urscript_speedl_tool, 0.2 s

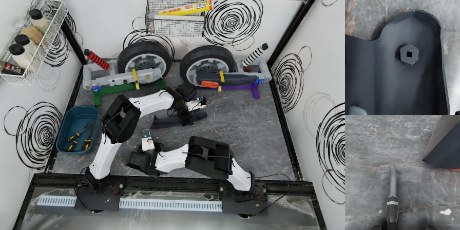R -115 869 334, -15 57 81, 98 -1 19, 36. L 81 854 475, 39 92 11, 28 -1 -96, 87. Camera 886, 0 87 49, 100 0 0

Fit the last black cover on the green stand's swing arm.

speedl(in_tool([0.000, 0.000, 0.000, 0.00, 0.00, 0.00]), a=5) # right
rq_move(149) # right
speedl(in_tool([0.000, 0.000, 0.000, 0.00, 0.00, 0.00]), a=5) # left
rq_move(122) # left
